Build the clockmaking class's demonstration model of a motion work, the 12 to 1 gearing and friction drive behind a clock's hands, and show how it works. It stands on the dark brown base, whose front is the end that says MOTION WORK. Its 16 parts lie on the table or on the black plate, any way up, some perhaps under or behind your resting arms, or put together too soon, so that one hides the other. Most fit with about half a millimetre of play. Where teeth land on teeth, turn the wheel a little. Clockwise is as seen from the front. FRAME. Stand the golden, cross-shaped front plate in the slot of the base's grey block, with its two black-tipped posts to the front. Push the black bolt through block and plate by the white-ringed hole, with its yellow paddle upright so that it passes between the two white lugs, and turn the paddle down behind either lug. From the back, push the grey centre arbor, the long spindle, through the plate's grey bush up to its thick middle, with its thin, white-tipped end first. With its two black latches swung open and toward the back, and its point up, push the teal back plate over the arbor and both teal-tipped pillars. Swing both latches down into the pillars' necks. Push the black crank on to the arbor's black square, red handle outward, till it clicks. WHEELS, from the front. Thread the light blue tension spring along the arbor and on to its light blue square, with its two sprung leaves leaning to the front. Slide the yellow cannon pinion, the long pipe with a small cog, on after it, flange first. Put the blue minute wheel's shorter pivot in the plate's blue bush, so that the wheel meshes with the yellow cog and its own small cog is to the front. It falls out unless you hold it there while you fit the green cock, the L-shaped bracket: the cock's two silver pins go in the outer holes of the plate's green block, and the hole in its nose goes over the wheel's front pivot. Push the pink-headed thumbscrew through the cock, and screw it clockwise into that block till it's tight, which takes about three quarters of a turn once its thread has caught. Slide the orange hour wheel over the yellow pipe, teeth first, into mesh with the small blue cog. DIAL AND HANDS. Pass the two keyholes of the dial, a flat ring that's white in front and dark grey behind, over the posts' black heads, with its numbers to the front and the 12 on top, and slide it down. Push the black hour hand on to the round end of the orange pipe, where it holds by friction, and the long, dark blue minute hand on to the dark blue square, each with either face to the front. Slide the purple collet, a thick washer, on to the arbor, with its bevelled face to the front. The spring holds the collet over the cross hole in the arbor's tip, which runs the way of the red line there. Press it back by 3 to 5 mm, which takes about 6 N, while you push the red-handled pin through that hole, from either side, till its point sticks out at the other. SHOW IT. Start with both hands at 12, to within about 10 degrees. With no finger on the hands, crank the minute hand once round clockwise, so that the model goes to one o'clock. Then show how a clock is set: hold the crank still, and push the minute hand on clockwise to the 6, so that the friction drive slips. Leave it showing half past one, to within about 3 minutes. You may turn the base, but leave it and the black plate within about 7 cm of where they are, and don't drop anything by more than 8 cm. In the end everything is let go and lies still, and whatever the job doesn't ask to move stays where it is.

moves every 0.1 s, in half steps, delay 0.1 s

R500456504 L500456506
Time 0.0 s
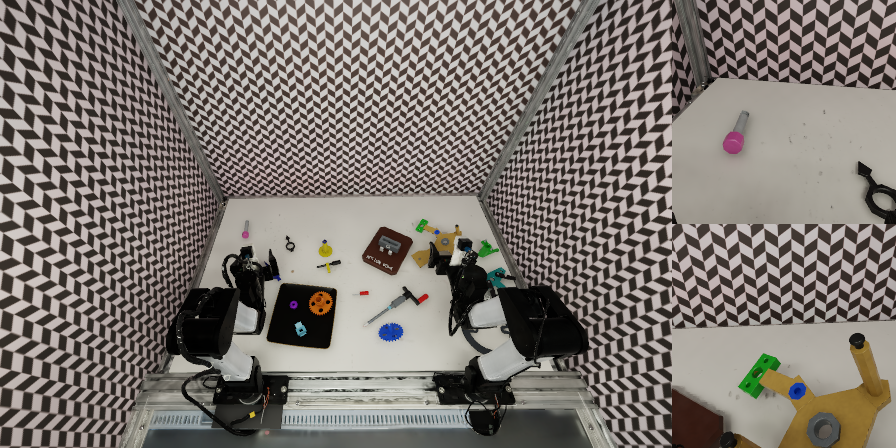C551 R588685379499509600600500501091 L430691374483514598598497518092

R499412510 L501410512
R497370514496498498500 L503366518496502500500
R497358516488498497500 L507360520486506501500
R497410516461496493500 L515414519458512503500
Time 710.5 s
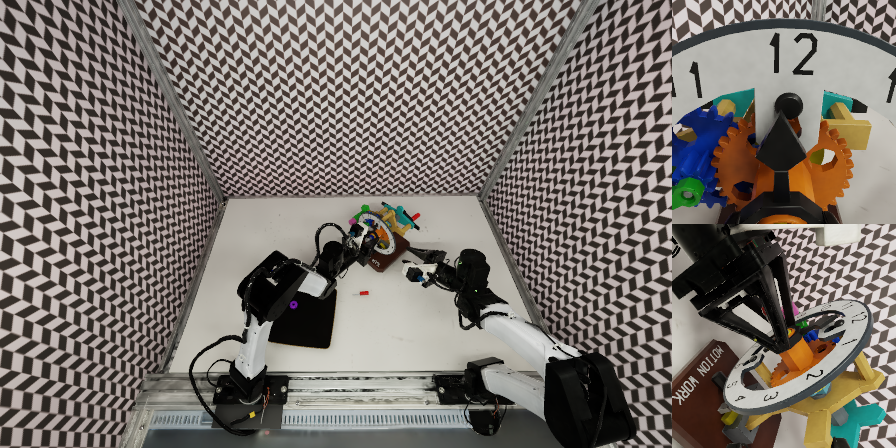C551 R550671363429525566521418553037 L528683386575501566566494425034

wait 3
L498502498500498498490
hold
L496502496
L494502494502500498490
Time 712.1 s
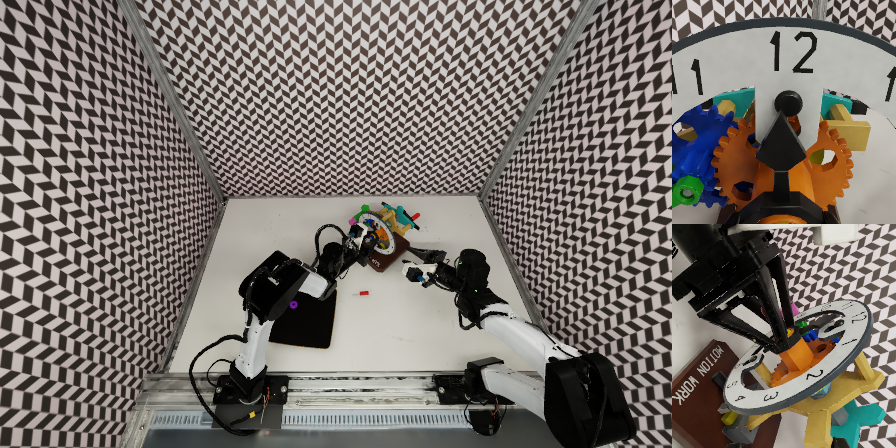C551 R550671363429525566521418553037 L528683385574499567567493426034

L494504496
L496504498
L498504498
L500502498
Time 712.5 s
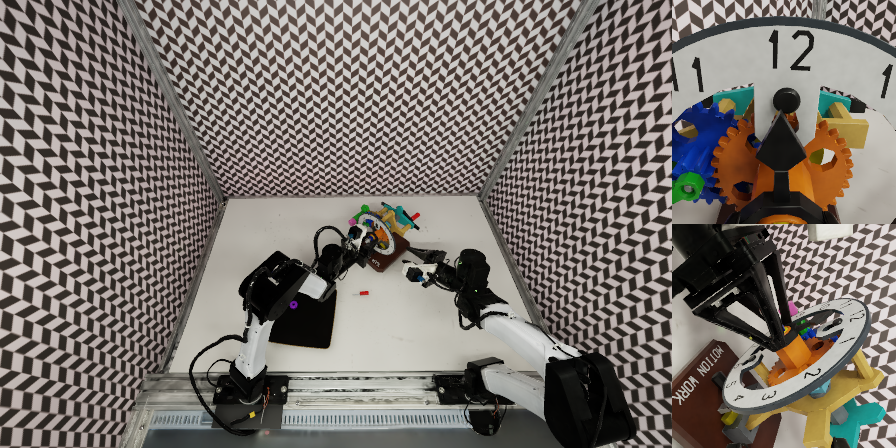C551 R550671363429525566521418553037 L528683385574498567567493426034

L500502498
hold
L500502500500500500517
L500502500500500500517
L500502500500500500516
hold
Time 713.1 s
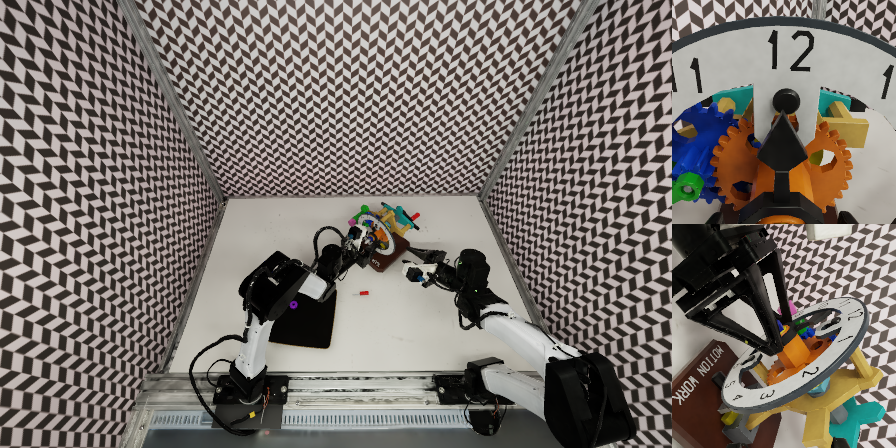C551 R550671363429525566521418553037 L527683384574498567567493426050

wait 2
L483494485502500498500
L468490470506500496500
L470484472506500496500
L450442471498496496500
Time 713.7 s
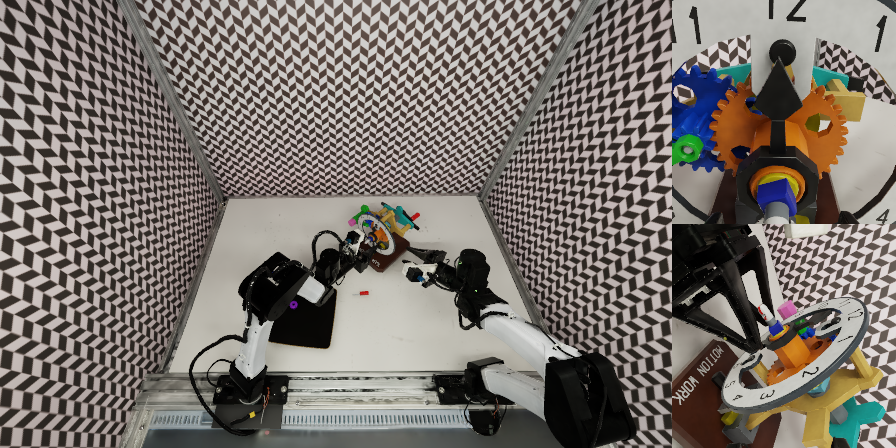C551 R550671363429525566521418553037 L524689380574503567567492426050

L430408473490492499500
L438416478490492499500
L465452492492496499500
L492514501488498505500
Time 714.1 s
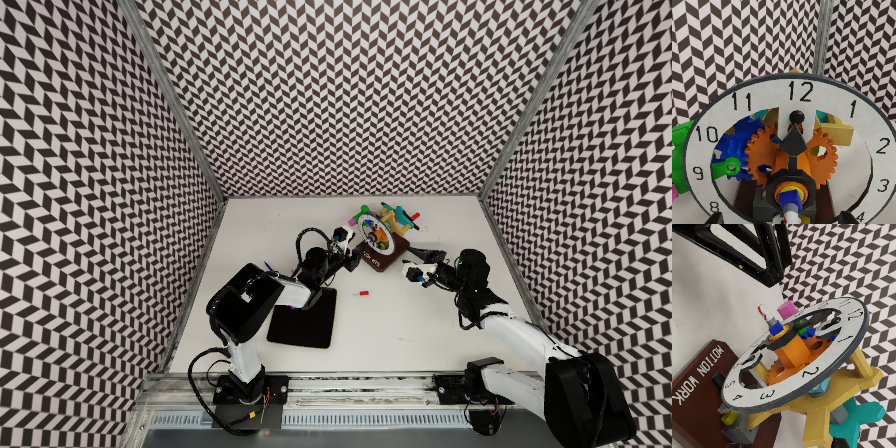C551 R550671363429525566521418553037 L516671376572497569569491428050

L498544504485500509500
L496532504488500507500
L496524504492500505500
L496516502494500502500
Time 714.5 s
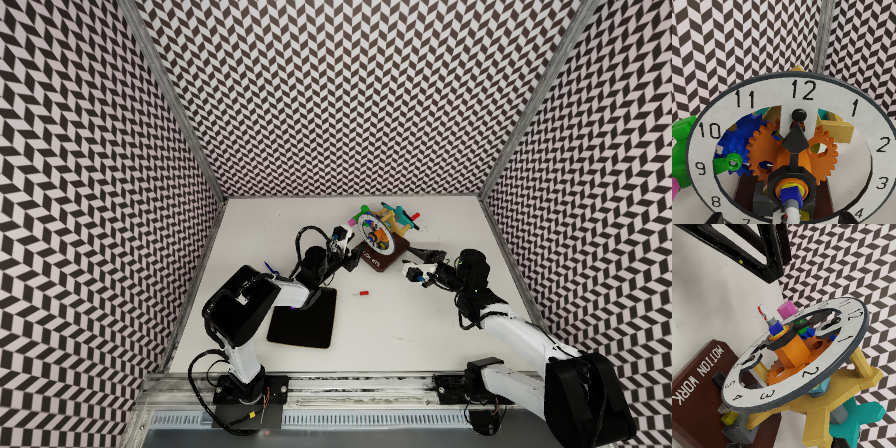C551 R550671363429525566521418553037 L516675377572503569569489429050

L498510502
hold
hold
hold
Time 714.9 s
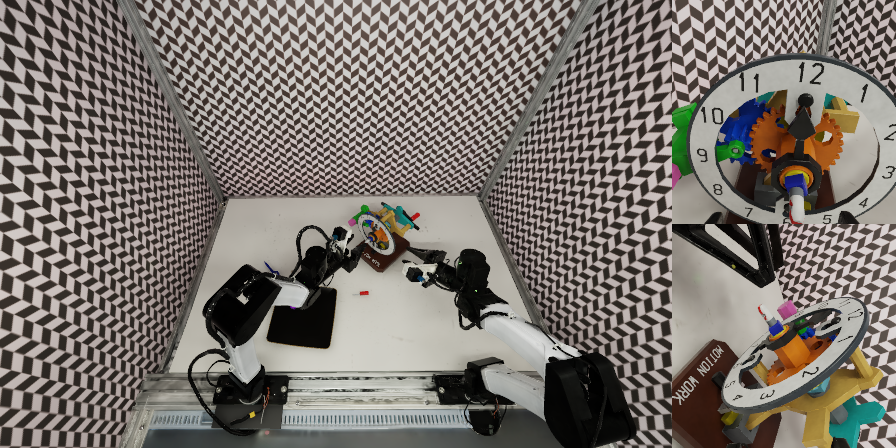C551 R550671363429525566521418553037 L515677377572505569569488429050

hold
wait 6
L481498511486492503495
L462500523470486506495
L444512536459478509500
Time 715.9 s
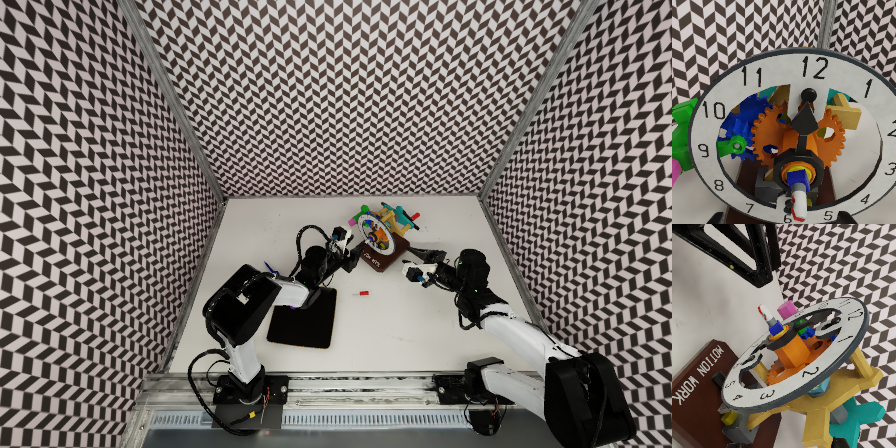C551 R550671363429525566521418553037 L514679377571509570570486430047

L441508544456476507500
L443522544454474507500
L441540538448472508500
L436546531446470508500
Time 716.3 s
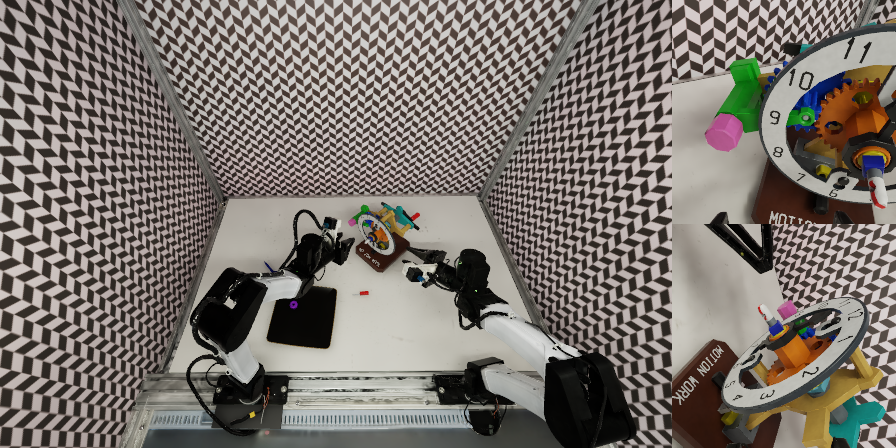C551 R550671363429525566521418553037 L504684384561530573579474445046

L434542529448470508500
L430538525450468508500
L429540519450468508500
L427546511450468508500
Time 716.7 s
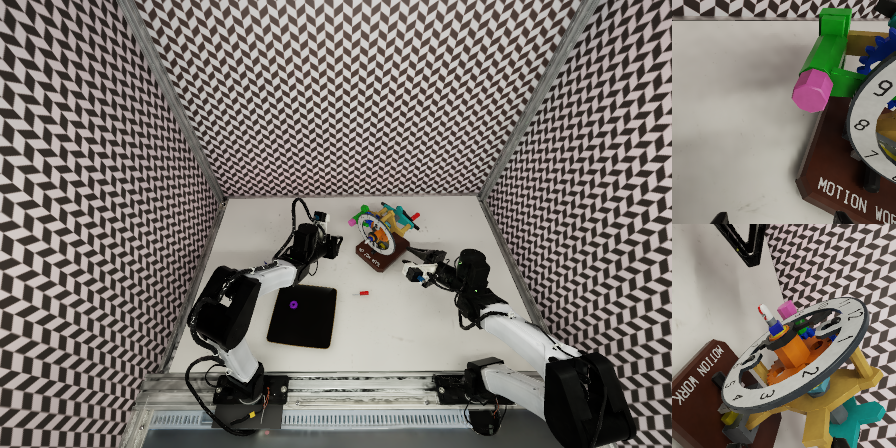C551 R550671363429525566521418553037 L494690388549549572587465465046

L424550505448468508500
L422552498448466508500
L421550492449466510500
L423542483449464510500
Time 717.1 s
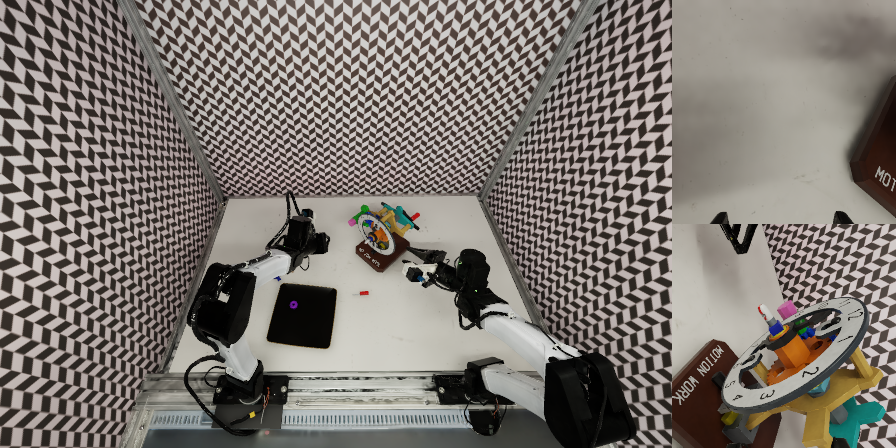C551 R550671363429525566521418553037 L482696390537566565591461488046

L422538477449464510500
L420532470448464508500
L417532464449464510500
L417528456449464510500
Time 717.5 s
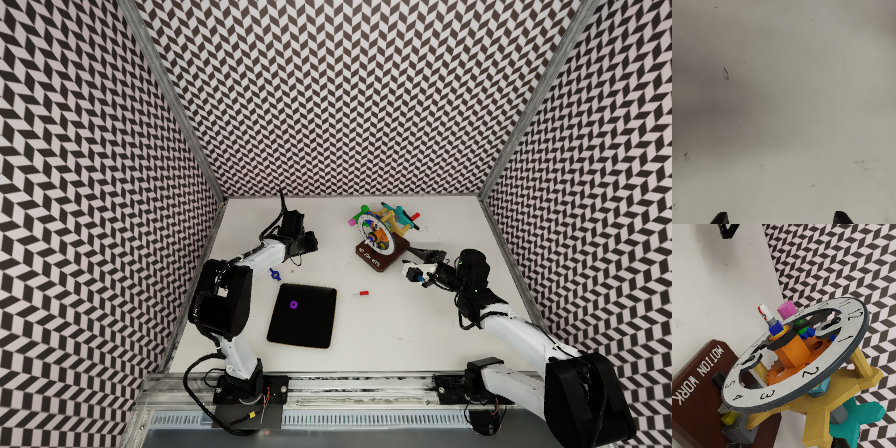C551 R550671363429525566521418553037 L471701388525581553592463514046

L420522449449464510500
L422516441449464510500
L421510437449462510500
L423506431449462512500
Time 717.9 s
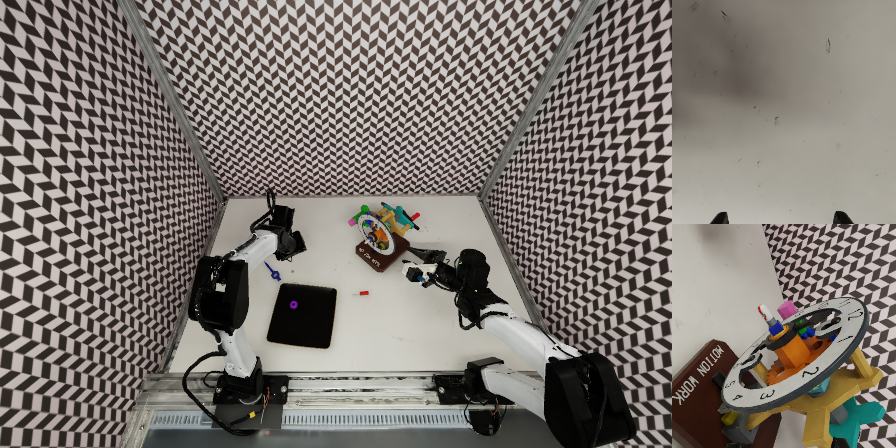C551 R550671363429525566521418553037 L460703383515591538588470537046

L427502427449464512500
L447500438459474511500
L454494439463476511500
L460492441465480509500
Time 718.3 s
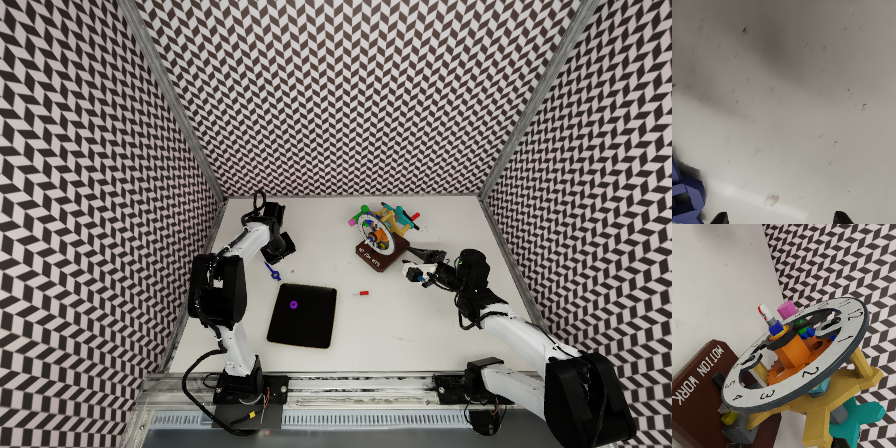C551 R550671363429525566521418553037 L451703376508597522581481555046

L458490445467480508500
L462490451470482508500
L471498456475486510500
L477504462479490510500
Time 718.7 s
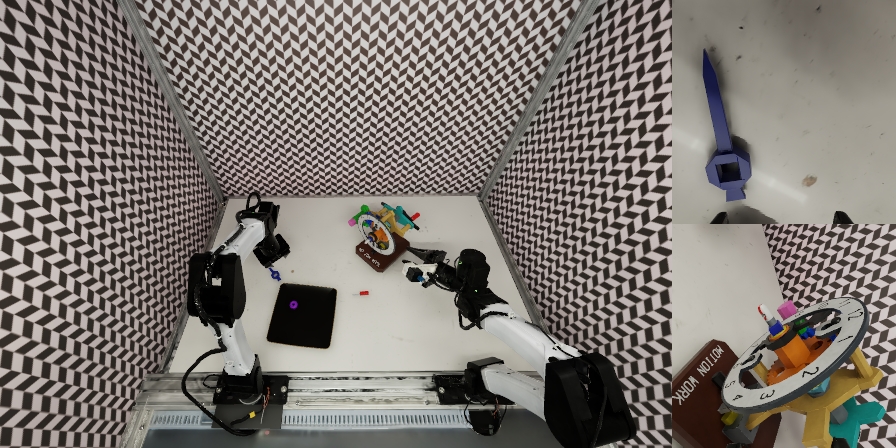C551 R550671363429525566521418553037 L447702372506599512576488564046

L482506467480492507500
L480508471484494507500
L480508473484494507500
L482508473484494507500
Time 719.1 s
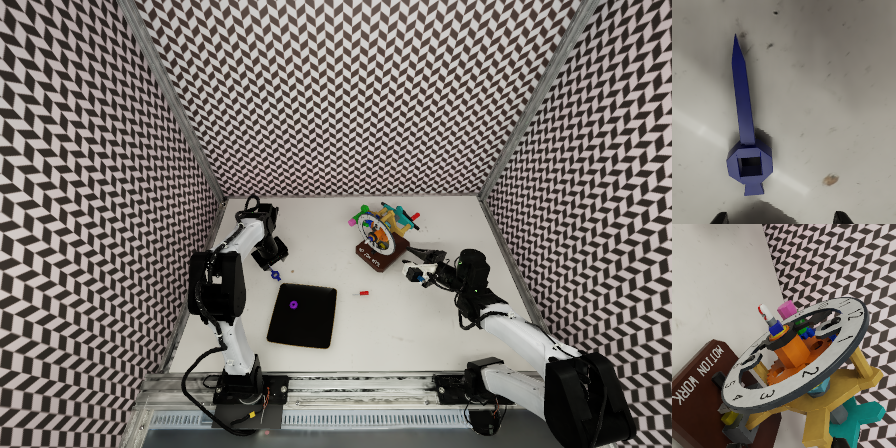C551 R550671363429525566521418553037 L445704370505600508574491567046

L484510471484494507500
L486506473486496507500
L488502475488498507500
L488500475488498507500
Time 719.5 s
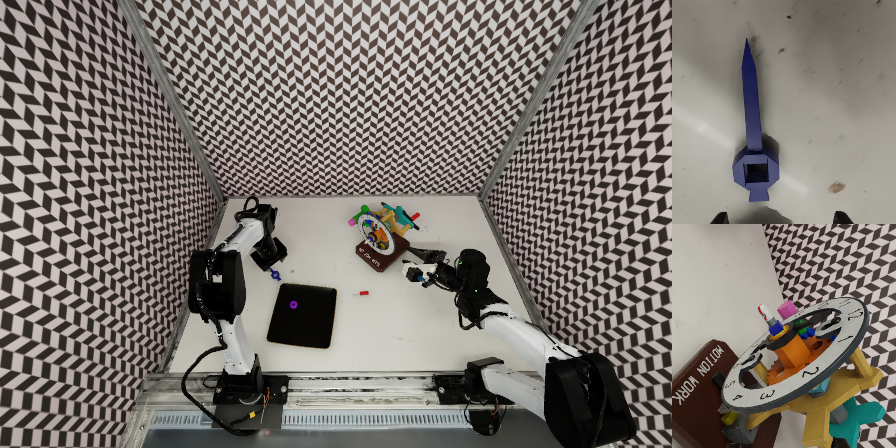C551 R550671363429525566521418553037 L445705370505600506573492568046

L488500475488498507500
L488500475488498507500
L490500475488500507500
L490500479490500507500
L495500484492500505500
